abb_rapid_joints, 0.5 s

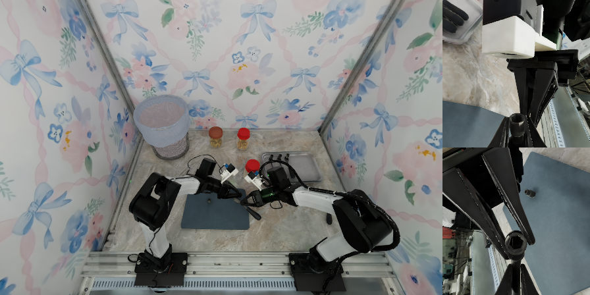R joints 29 90 39 -3 -55 18, 216 -29 105, -10 88 -46, 44 -37 -82, 10. L joints -28 104 50 5 67 3, 250 -5 116, -22 -93 -29, -73 -4 68, 16. Camera -117 74 901, 63 0 -78, 0 -100 1
T_ROB_R: MoveAbsJ [28.7,89.8,39.2,-2.8,-55.2,18.5], vmax, fine, tool0;
T_ROB_R: g_MoveTo 9.9;
T_ROB_L: MoveAbsJ [-27.7,103.9,50.0,4.7,66.9,2.9], vmax, fine, tool0;
T_ROB_L: g_MoveTo 16.5;

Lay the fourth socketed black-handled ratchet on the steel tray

T_ROB_R: MoveAbsJ [28.4,90.0,39.6,-3.2,-55.4,18.0], vmax, fine, tool0;
T_ROB_R: g_MoveTo 0.0;
T_ROB_L: MoveAbsJ [-27.9,103.2,49.9,4.5,65.3,2.4], vmax, fine, tool0;
T_ROB_L: g_MoveTo 32.3;
